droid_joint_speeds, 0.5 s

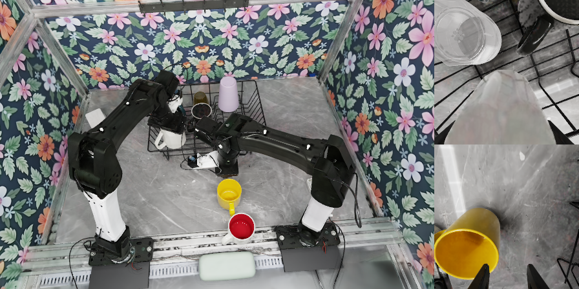R joints 52 97 83 -71 -1 -36, 201 -46 143, 5 7 -100, 100 -3 5, 37. L joints -25 110 101 -68 0 -2, 380 128 156, 20 -8 -98, -40 -92 0, 78. Camera -162 -8 885, 53 -3 -85, -8 -100 -2

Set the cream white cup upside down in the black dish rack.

[-0.01, -0.01, -0.01, 0.02, -0.01, -0.02, 0.62, 0.00, -0.01, -0.01, 0.00, 0.00, 0.00, 0.62]
